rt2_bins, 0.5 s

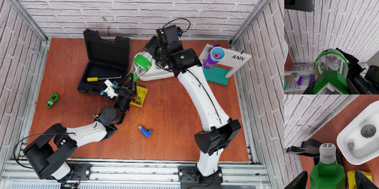R 496 -76 278, 62 30 -73, -35 -72 -60, 69. L 382 13 244, 93 -33 18, -11 21 97, 43. Camera 67 -30 911, 34 0 -94, 2 -100 1

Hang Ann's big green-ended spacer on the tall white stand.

0 129 129 125 128 128 128 54 128 128 128 128 128 128 255
